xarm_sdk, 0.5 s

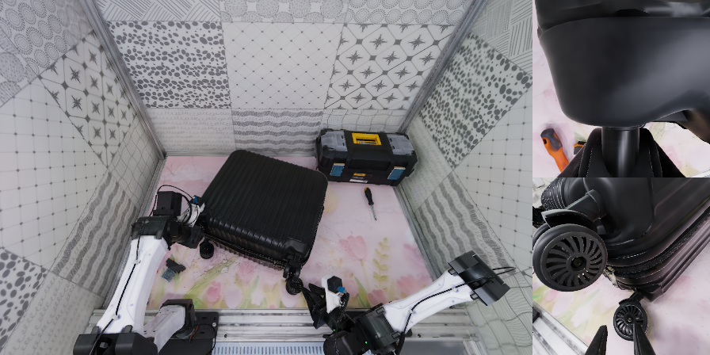R 76 -79 114, 76 55 -33, 46 -83 -32, 22. L 238 288 160, 37 -13 -92, -36 -93 -2, 45. Camera -106 62 887, 62 -1 -78, -1 -100 1
right.set_servo_cartesian([75.6, -78.7, 113.9, -135.5, -62.5, -12.0])
right.set_gripper_position(199)
left.set_servo_cartesian([238.0, 288.2, 159.6, -178.9, -23.2, -21.5])
left.set_gripper_position(412)

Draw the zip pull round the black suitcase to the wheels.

right.set_servo_cartesian([91.4, -59.7, 112.6, -130.0, -62.6, -20.8])
right.set_gripper_position(189)
left.set_servo_cartesian([236.9, 285.4, 158.7, -179.4, -22.9, -22.7])
left.set_gripper_position(0)
